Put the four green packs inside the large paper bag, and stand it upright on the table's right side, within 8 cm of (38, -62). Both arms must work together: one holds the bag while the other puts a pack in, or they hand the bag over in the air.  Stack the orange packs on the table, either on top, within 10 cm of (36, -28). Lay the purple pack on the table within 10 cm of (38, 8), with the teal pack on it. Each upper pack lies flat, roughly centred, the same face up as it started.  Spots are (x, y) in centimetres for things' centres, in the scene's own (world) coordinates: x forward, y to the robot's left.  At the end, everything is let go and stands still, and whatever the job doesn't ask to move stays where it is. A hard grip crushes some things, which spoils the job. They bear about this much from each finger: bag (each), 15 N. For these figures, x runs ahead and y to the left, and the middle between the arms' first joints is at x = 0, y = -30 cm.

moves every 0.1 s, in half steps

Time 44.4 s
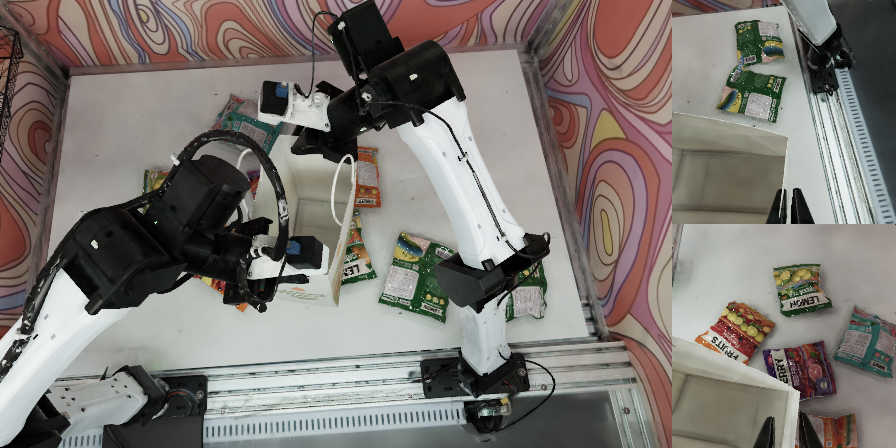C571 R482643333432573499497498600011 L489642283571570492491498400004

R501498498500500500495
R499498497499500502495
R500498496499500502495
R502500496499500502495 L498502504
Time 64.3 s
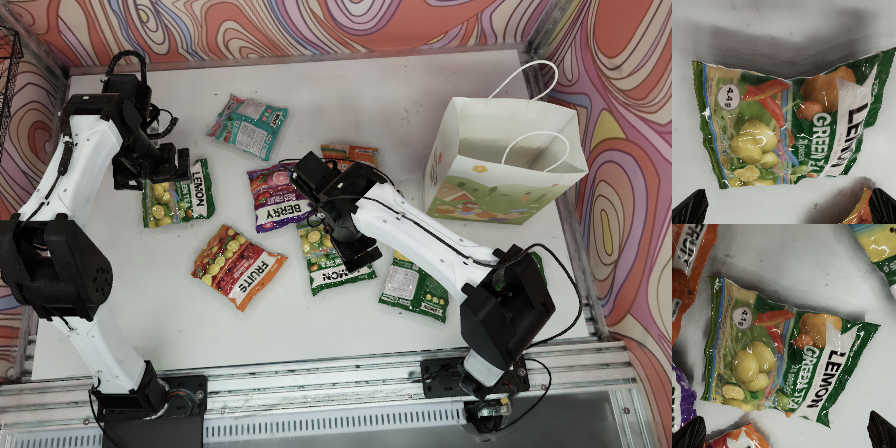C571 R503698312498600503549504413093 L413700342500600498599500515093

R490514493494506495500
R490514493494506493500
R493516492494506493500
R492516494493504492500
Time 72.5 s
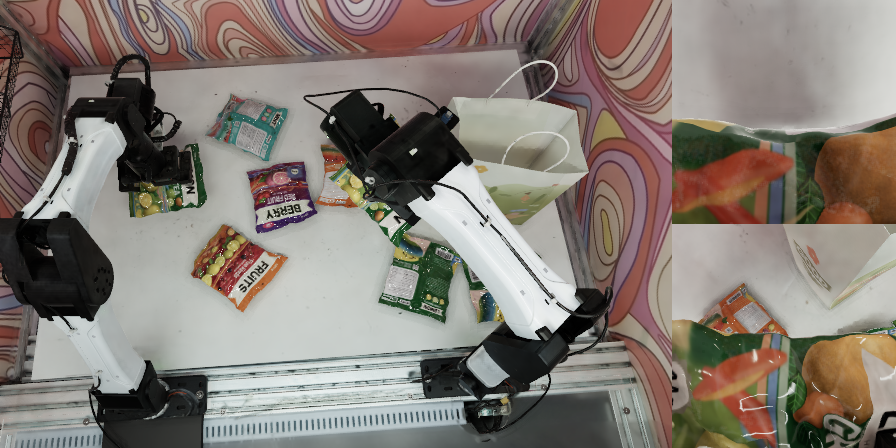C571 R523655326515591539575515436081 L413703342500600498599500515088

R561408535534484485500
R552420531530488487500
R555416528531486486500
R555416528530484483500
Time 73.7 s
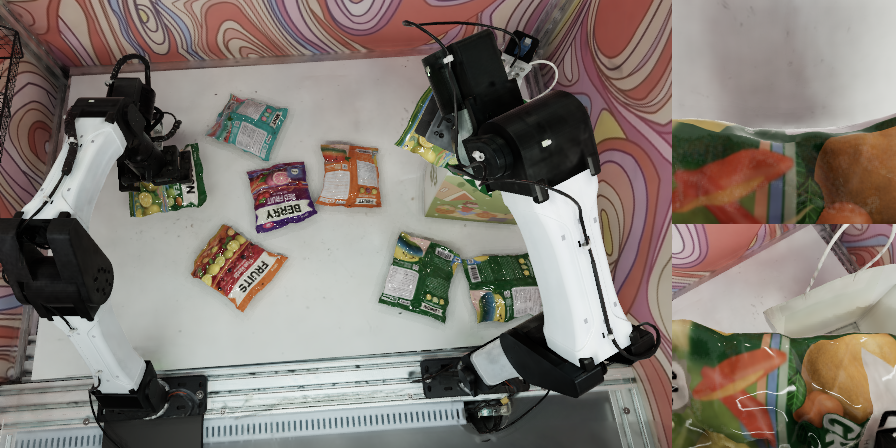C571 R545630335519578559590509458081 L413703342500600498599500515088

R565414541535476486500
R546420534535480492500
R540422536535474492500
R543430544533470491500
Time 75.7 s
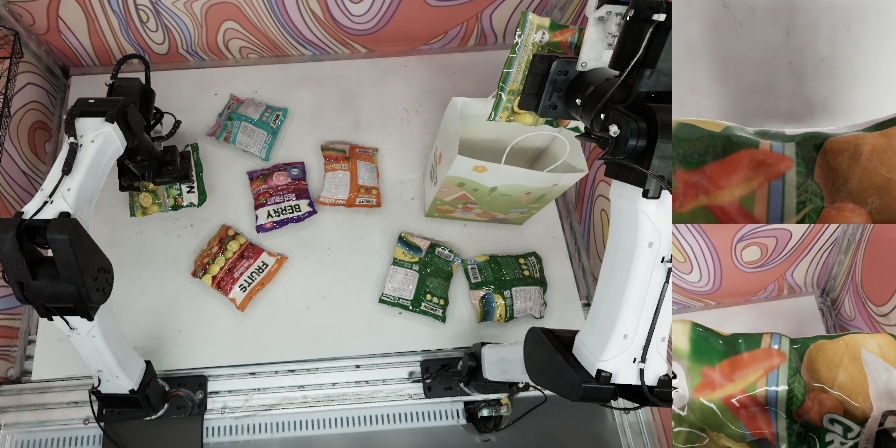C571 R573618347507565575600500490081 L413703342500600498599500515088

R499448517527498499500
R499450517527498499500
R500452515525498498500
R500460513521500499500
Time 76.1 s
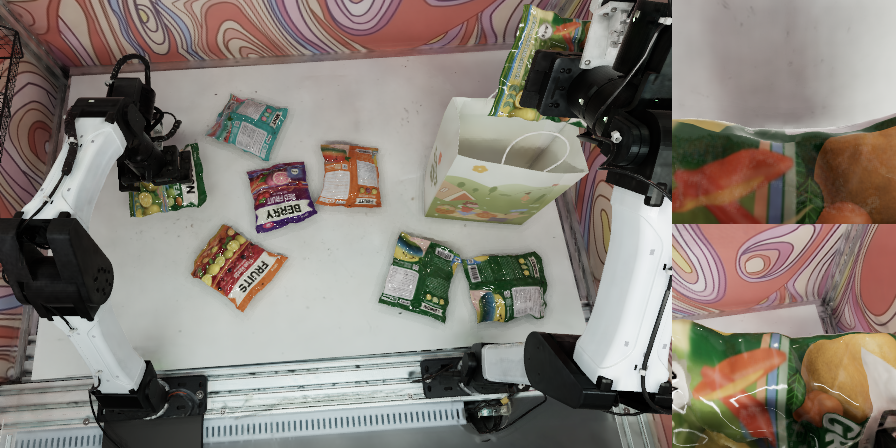C571 R572615347507561579600500491081 L413703342500600498599500515088

R502470514516500499500
R502482514509500500500
R501492512
R501498507
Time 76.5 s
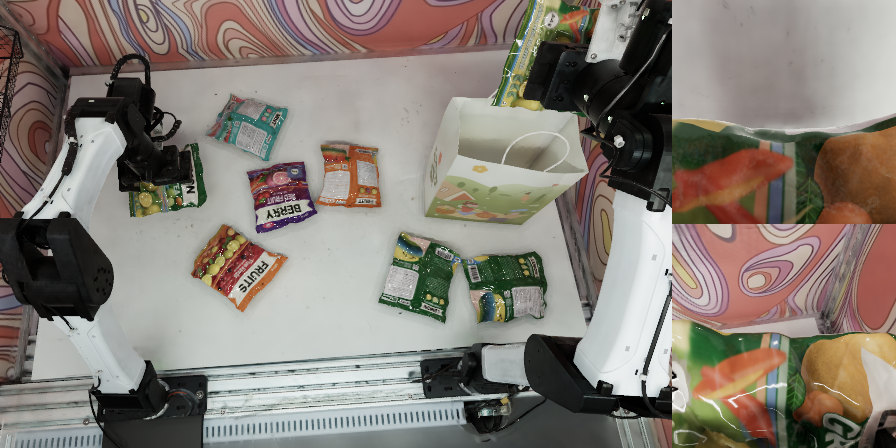C571 R573612349507556582600500491081 L413703342500600498599500515088

R500500504
R500500504
R500500504
R501502503
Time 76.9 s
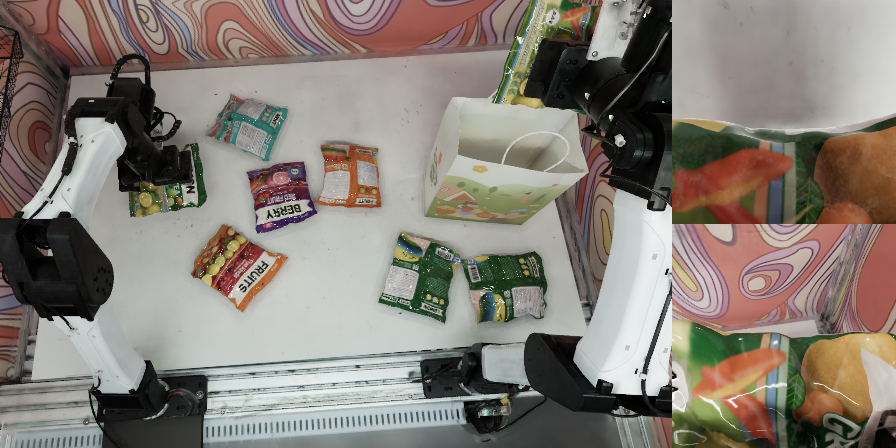C571 R573611349507556583600500491081 L413703342500600498599500515088

R499506502
R500506500
R501506498
R501506498
R501504498
R499504497
R499534497493500501500 L513478491
R500564496487500500500 L528456482
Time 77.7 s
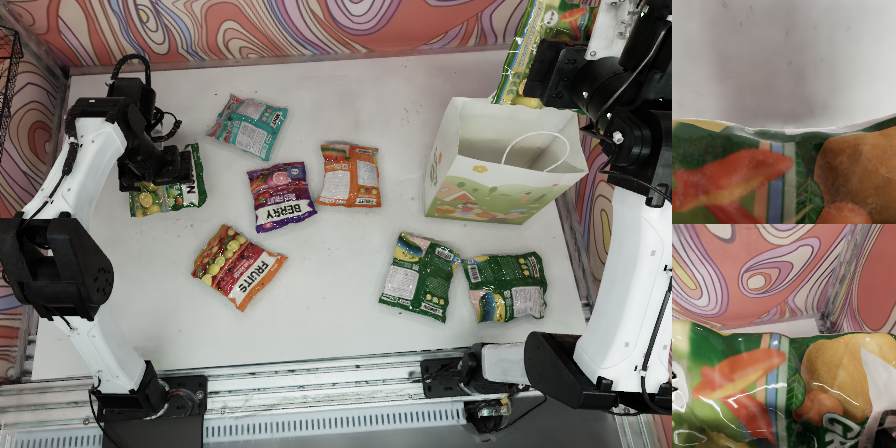C571 R573615349507558581600500491081 L414702342500600498599500515088

R500574496486500502500 L532446478
R501562494490500502500 L548450467
R501546494497500501500 L560460462
R499544493497500501500 L570476453
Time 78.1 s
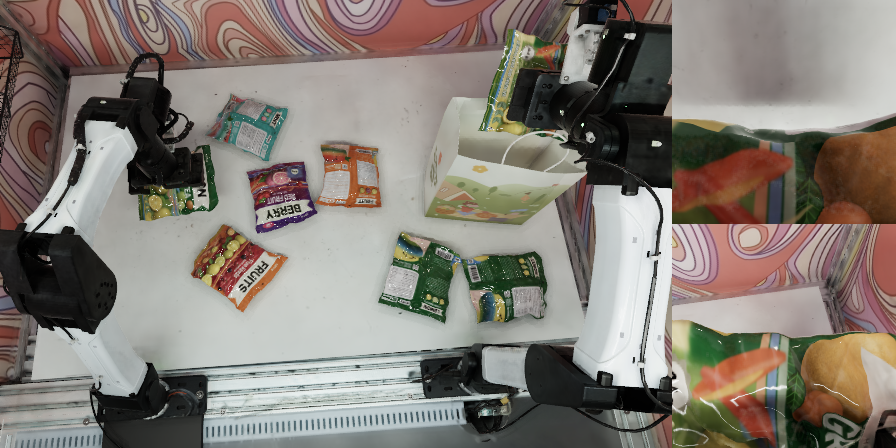C571 R573630349506568573600500491081 L423697337500600499599500513088

R498524495 L551490462
R499528497500500500500 L549498465
R499536497497500501500 L554498465503494499500
R498554495493500501500 L564498457503494499500
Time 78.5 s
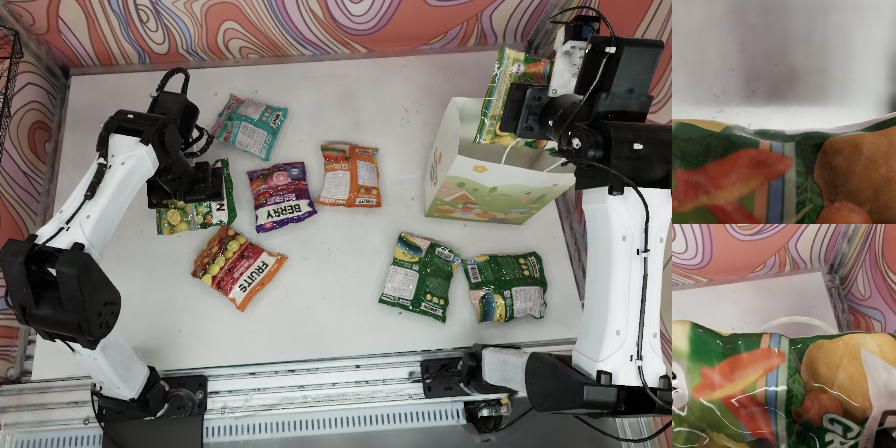C571 R573638348506572569600500491081 L432697330500600496599500513088

R498536495 L553492472505496498500
R499532497496500500500 L554492474505496498500
R499528497495500502500 L556496471505494498500
R499542497490500502500 L564498461503494499500
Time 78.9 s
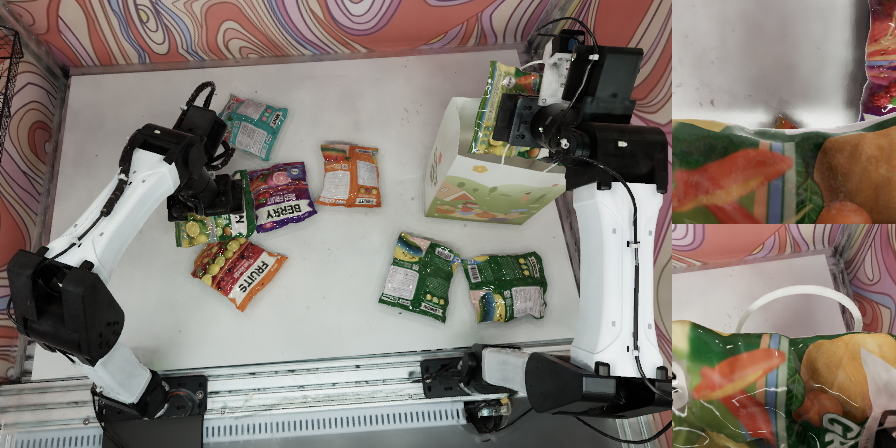C571 R573644348505575565600500491081 L442697324500600497599500513088

R499536497490500502500 L553496472
R500544500486500502500 L555494472503494499500
R498550504481500502500 L556496469503492499500
R498562504477500502500 L565498460503492499500
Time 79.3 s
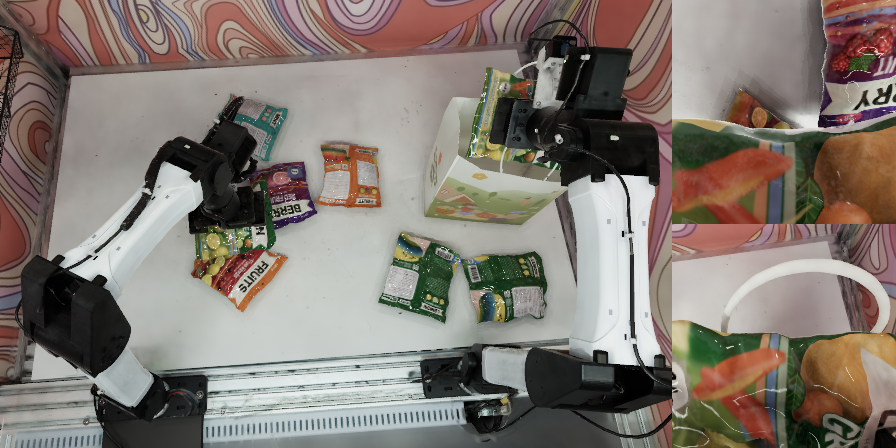C571 R573650349505579561600500491081 L452697318500600497599501513088

R499552497479500503500 L550496468503494499500
R499552493477500502500 L550496468503494499500
R498552490477500502500 L553496467503492499500
R497560492472500503500 L565498460503494499500
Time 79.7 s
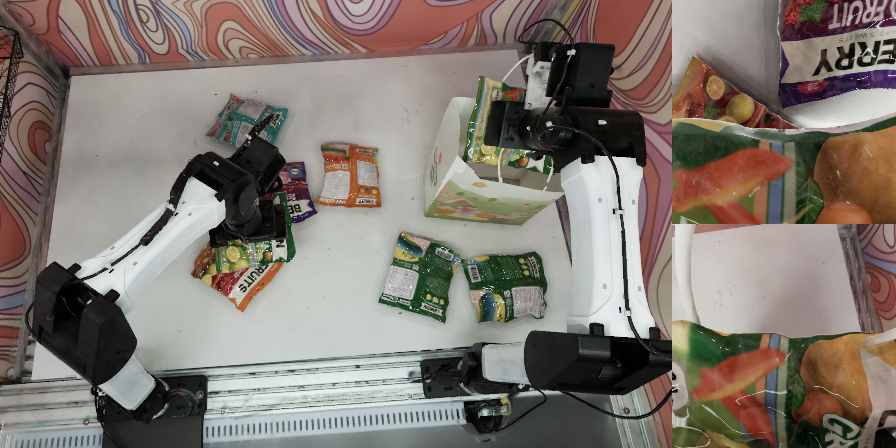C571 R573657350504584554600500491081 L461698312500600498599501513088

R498548490477500502500 L552498469
R497546488481500502500 L551498471503494499500
R498544486483500503500 L554500470503492499500
R499552484483500503500 L566500462502492501500
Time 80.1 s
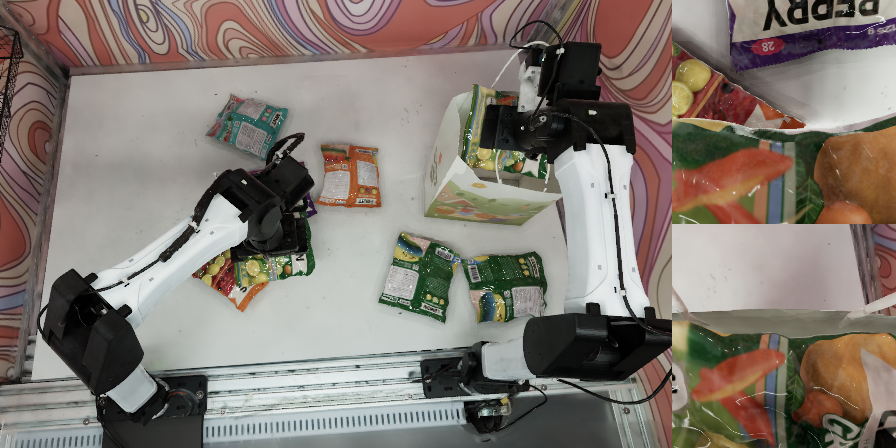C571 R573663350504588548600501491081 L470698305500600498599500513088

R498552486484500501500 L554500470
R497558483488500501500 L556502475502494501500
R498558486493500501500 L558508474499492502500
R497560483 L570512468499494502500
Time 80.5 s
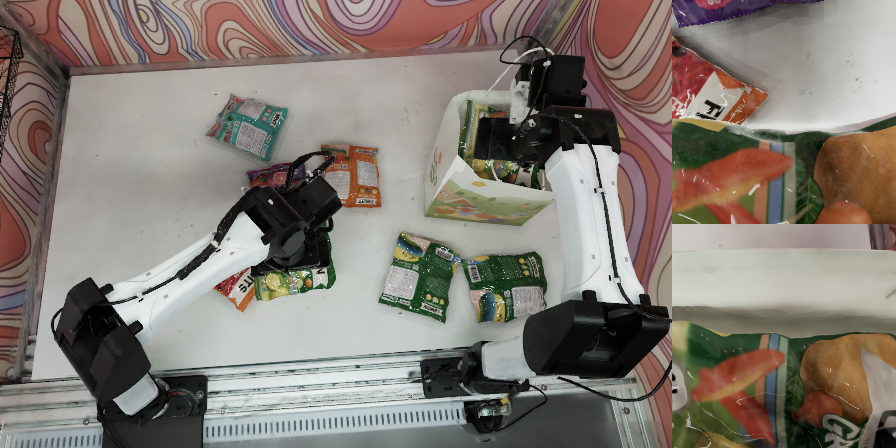C571 R573673349503591541600501491081 L480697299501600500599499513088

R497534488 L555512472
R498524490507500499500 L553518472498494504500
R499524488512500499500 L556522471498494504500
R499534484509500500500 L563524470498494504500
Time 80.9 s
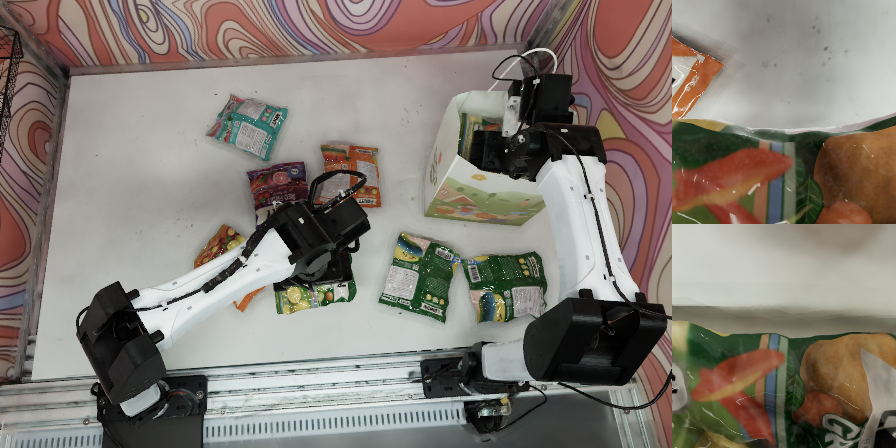C571 R573680347503591541600501491081 L489698293501600500599499513088

R498548486503500499500 L554550474498496504500
R499556493500500500500 L538574485498494504500
R498566495493500501500 L520590500498494504500
R498574495486500502500 L507602503498494504500
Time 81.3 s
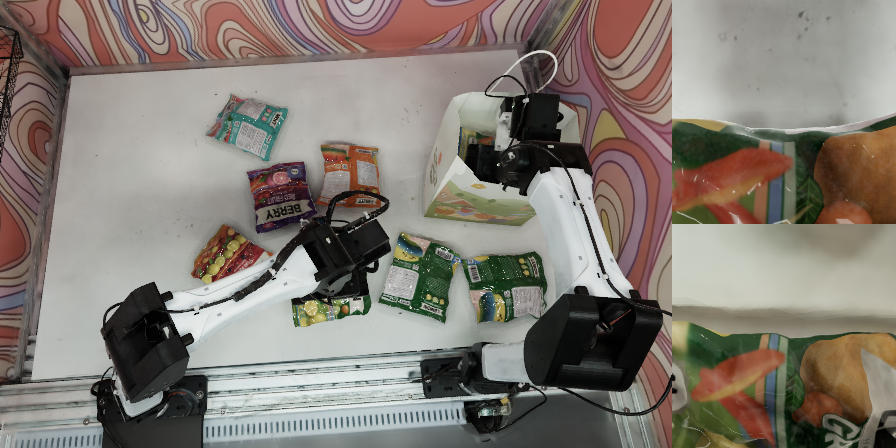C571 R572688346503591541600501491081 L495707289500600499599500513088

R500584496479500503500 L504590506
R500596491472500503500 L506572507
R500572487478500501500 L508546510503498499514
R497542483486498502500 L507530510502498501506
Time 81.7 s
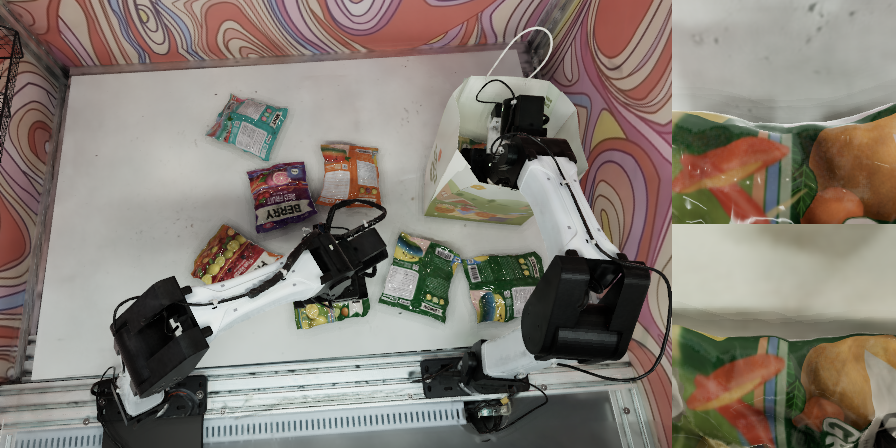C571 R573699348502594533600501491081 L496715289501600500599499514091

R497524479488498501500 L501524507
R498520477489500499500 L496522505
R498520477489500499500 L495522502497500505500
R498520477489500499500 L493524501497500507500
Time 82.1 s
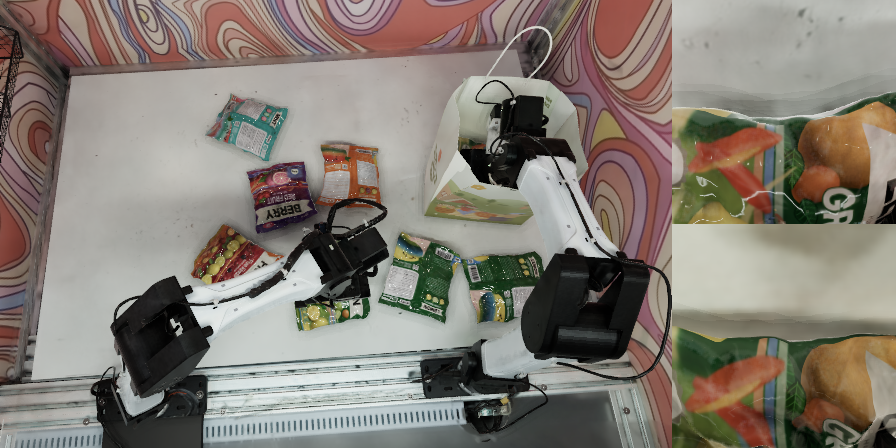C571 R573699348502594533600501491080 L496715290502600500599498515093

R497518479491500500500 L493522501497500505500
R498514481491500500500 L496514500
R499512484493500501500 L499474502
R499508484493500501500 L499440502
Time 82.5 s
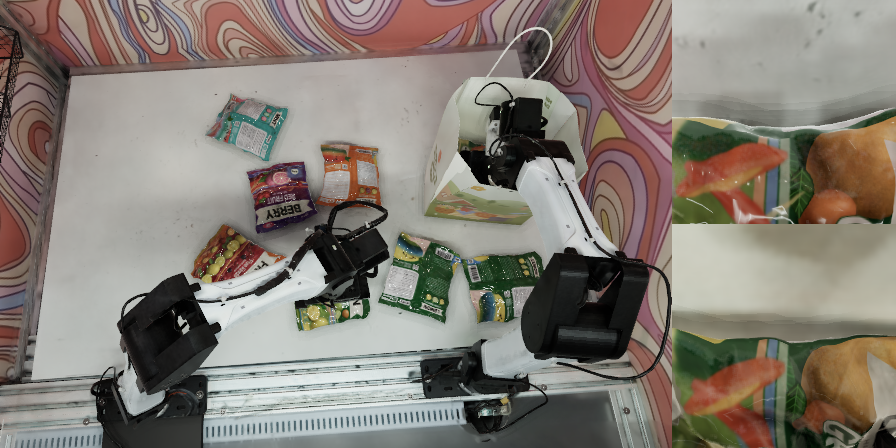C571 R573700347502594533600501491080 L496717290500600499599500515093

R498508486493500501500 L499430502
R498508486493500501500 L497412503
R500508487493500501500 L489400499500502500500
R499506488493500501500 L488398501500504500500
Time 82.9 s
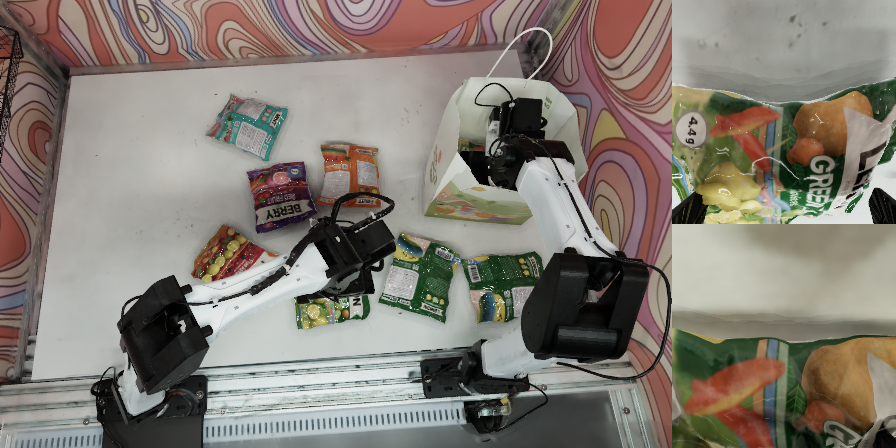C571 R573700347502595532600501491080 L498708291500600499599501514093

R499506488 L476406520500520500500
R498506490 L461420537500534500500
R500506491 L450444552499548502500
R500504491 L449462558500556500500
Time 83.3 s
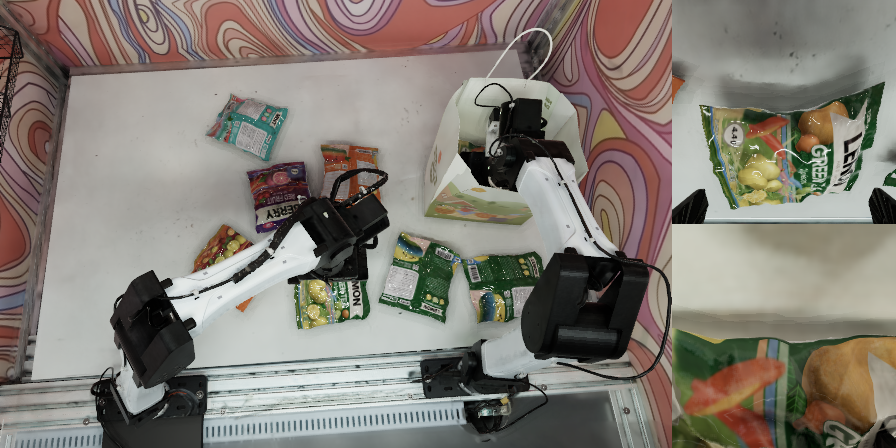C571 R573701347502595532600501491080 L493700298499600498600501502093

R500504491 L454472556500562500500
R499504493 L460478557501566498500
R499504493 L463482560501568498500
R500504496 L465490561501568498500
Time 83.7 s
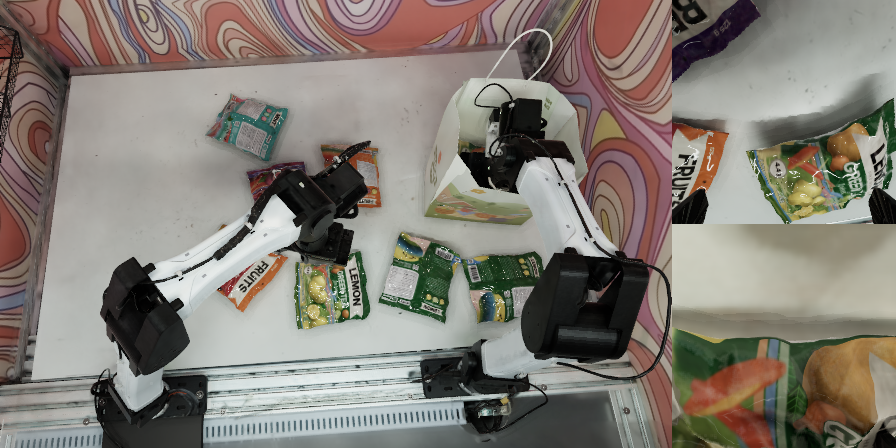C571 R573701346502595531600501491080 L487698308501600499597499475093

R500504496 L462498562499568502500
R500504496 L463502560499570502500
R499504497 L465500561499570502500
R499504497 L464498563500568500500
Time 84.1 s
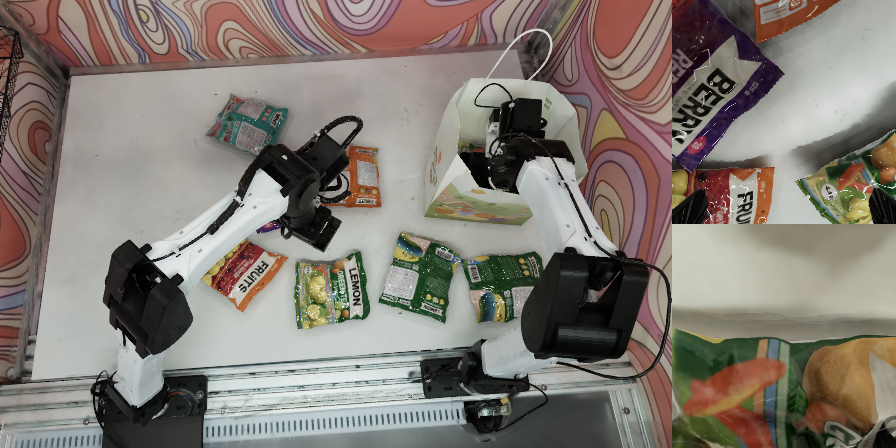C571 R573701346502595531600501491080 L481699318500600498585499448093

R499504497 L464498563500568500500
R499504497 L462498562500568500500
R499504497 L463500560499568502500
R499502497 L465498561499568502500
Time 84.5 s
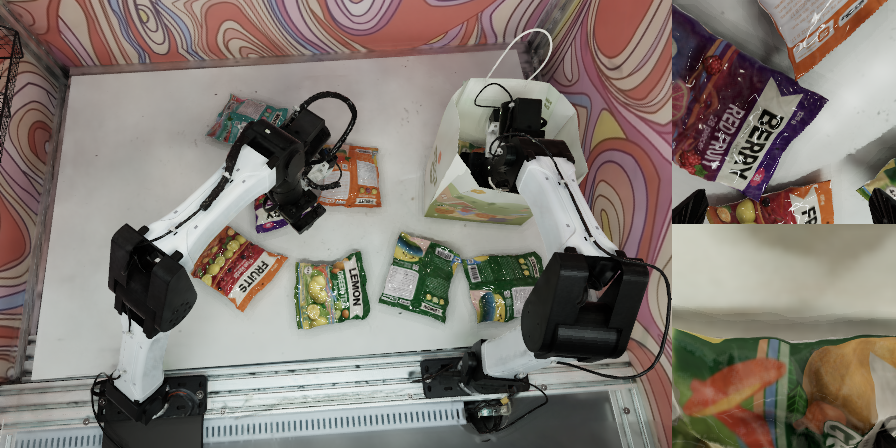C571 R573701346502595530600501491080 L476700330500600499567499425093

R499504497 L468498556499566502500
R499502497 L470498546497560501500
R499502497 L473498534497552501500
R499502497 L483496518497536501500
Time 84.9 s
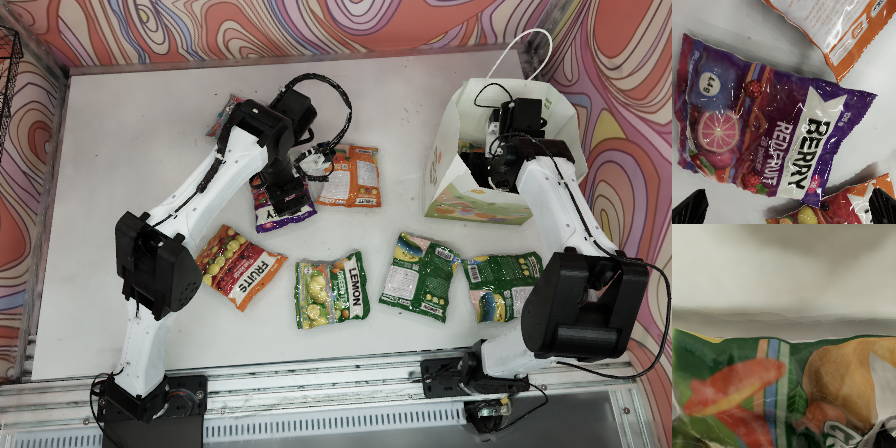C571 R573701346502595530600501491080 L471701338499600499546500411093

R499502497 L484496515497530501500
L489496515498526499500
L490496517498524499500
L488498516498522499500
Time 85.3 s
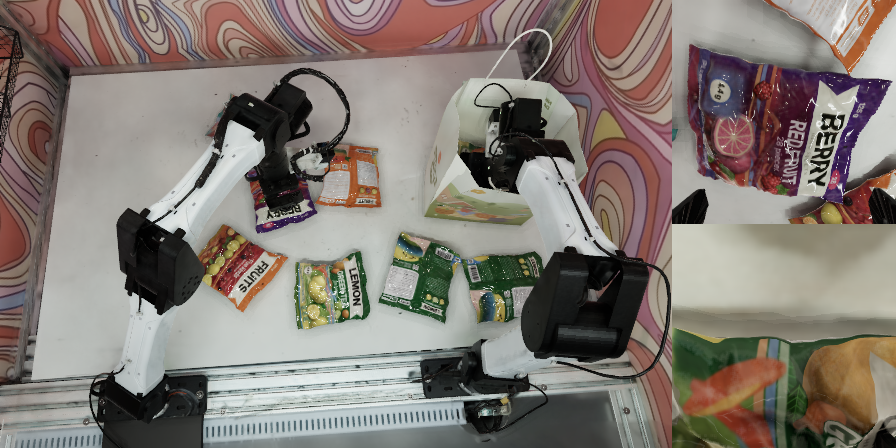C571 R573701346502595530600501491080 L470701341499600499535500406093

L487498514498520499500
L487496514498520499500
L489496515498518499500
L492496512498514499500
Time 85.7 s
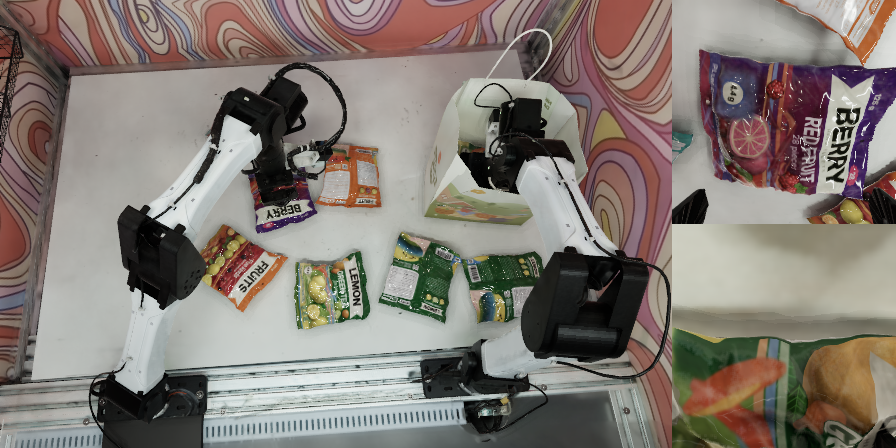C571 R573701346502595530600501491080 L468701344499600500528500404093

L494498504496510498500
L495496497496506500500
L497496497
L499494497
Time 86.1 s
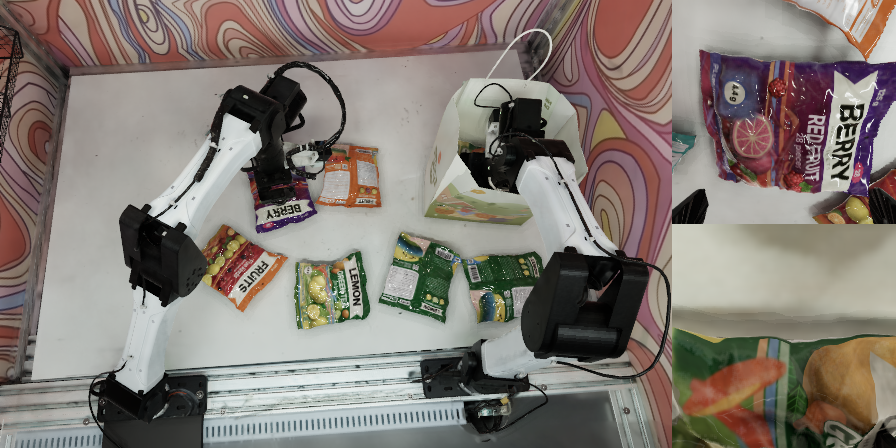C571 R573701346502595530600501491080 L468701344499600499526499403093

L499496497
hold
hold
hold
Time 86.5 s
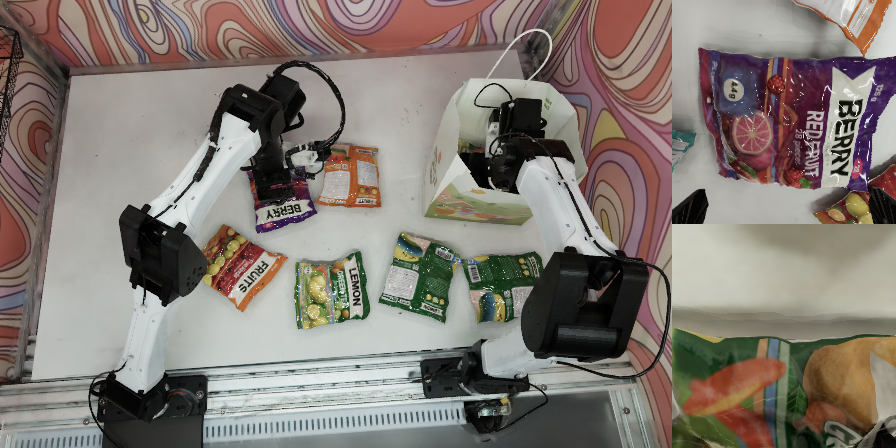C571 R573701346502595530600501491080 L468701344498600498525499403093

hold
hold
hold
R501502498500500500514 L504522500
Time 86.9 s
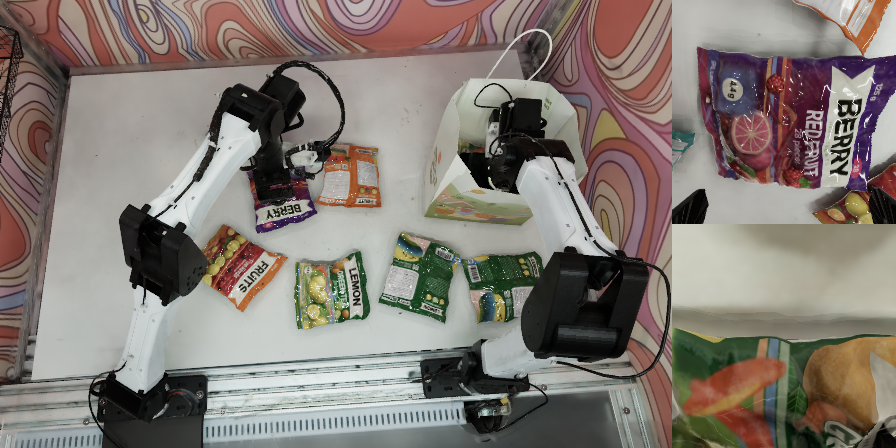C571 R573701346502595530600501491083 L468701344498600498525498403093

R501502498500500500513 L503544499
R501500503503500499508 L503562499
R504482529515500496500 L505562504
R507432556533500495500 L509544513510502493500
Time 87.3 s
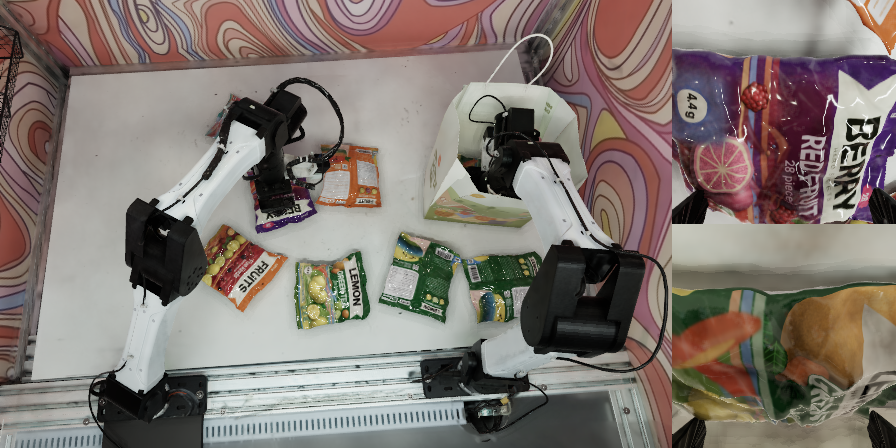C571 R572706338500599517600502491093 L467711343497600494525495403093

R508400559539500496500 L510534516511502494500
R508386559542500495500 L510526507507502494500
R506370554542498495500 L513514510510502493500
R505370546539498496500 L511512510509500495500
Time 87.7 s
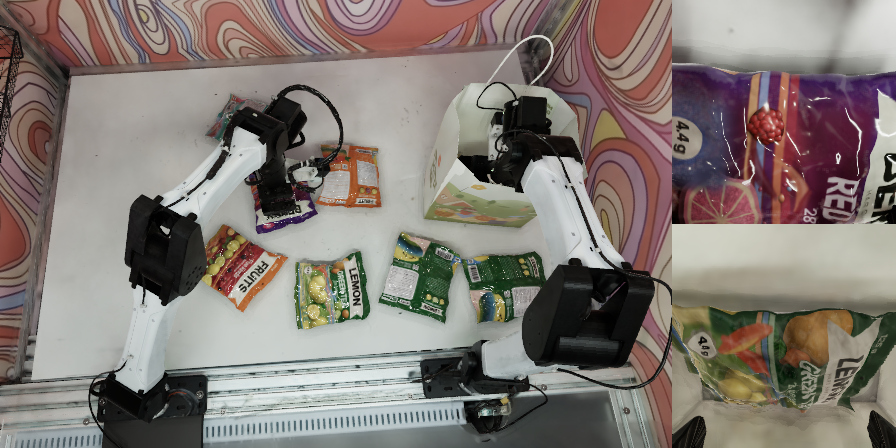C571 R572695341501597526600501492093 L467717343497600495525496403093

R506384540535498496500 L508512506506500496500
R506382536535500496500 L508506506506500496500
R505378533535498496500 L507504503506500496500
R504380535535498496500 L505504503
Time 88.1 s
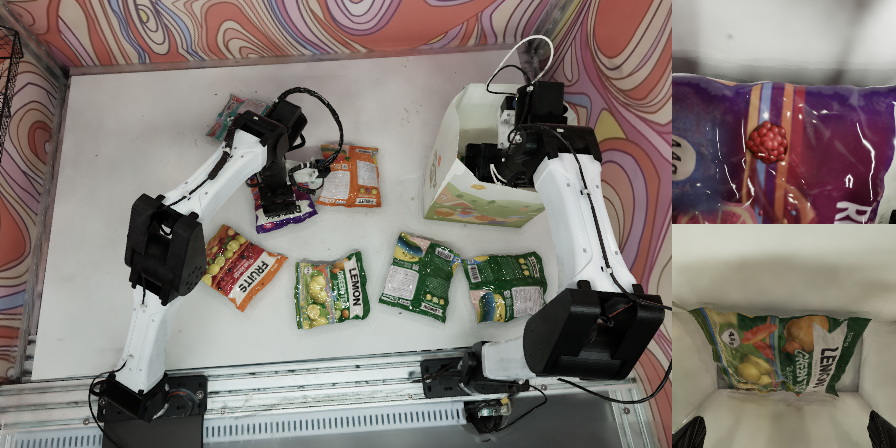C571 R572683342501595531600501493093 L467719343498600496525497403093

R503372532539498496500 L505500503
R504370530539500496500 L507494503
R503368528541500497500 L505494503
R503362528546500497500 L506494501
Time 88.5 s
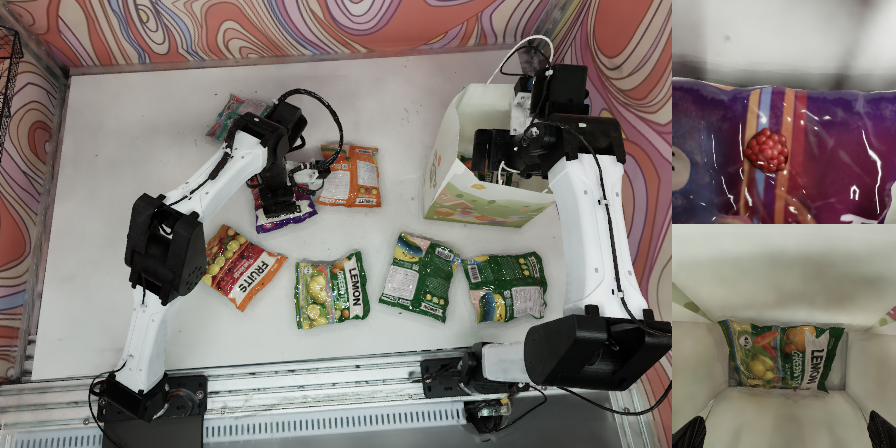C571 R572669343502592539600501493093 L467720344498600497525497403093

R502360523546500495500 L504492502
R502358523548500496500 L504490502
R502382523544500496500 L501490503
R504382524544500496500 L501490503503500499496
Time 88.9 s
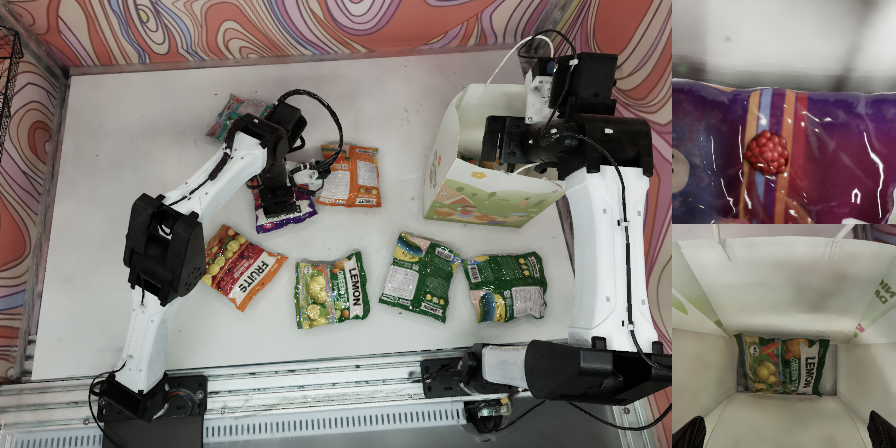C571 R572656343502587549600501493093 L467720344499600497524498403093

R503378521544500496500 L501490503
R504358524548500496500 L502490501
R502374523544500496500 L501490503
R506378505542500495500 L501490503
